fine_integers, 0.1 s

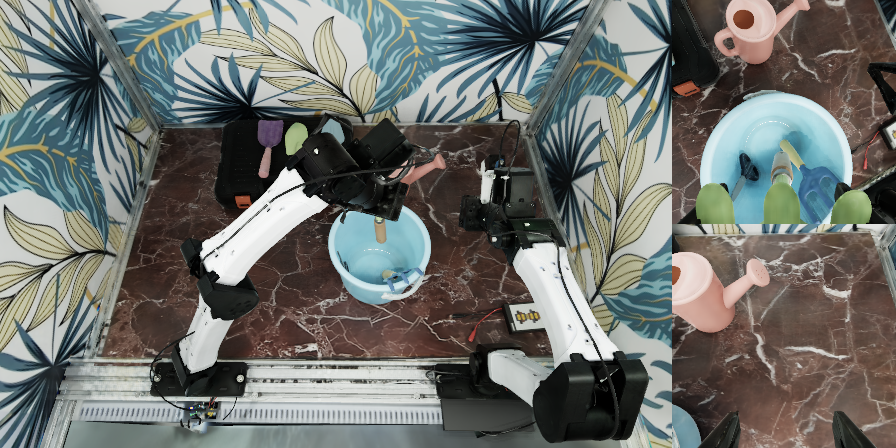R 326 -296 201, 69 -1 -72, 0 -100 1, 60. L 274 -74 309, 39 -31 -87, -39 -91 14, 70. Camera -141 -10 940, 50 2 -87, 1 -100 -2
32616,-29621,20086,29110,-3,11658,5958,27352,-7352,30852,27760,-5220,6699,7035

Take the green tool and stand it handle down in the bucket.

32601,-29613,20083,29110,-3,11658,5956,27887,-8063,25460,28730,-5322,5382,5455
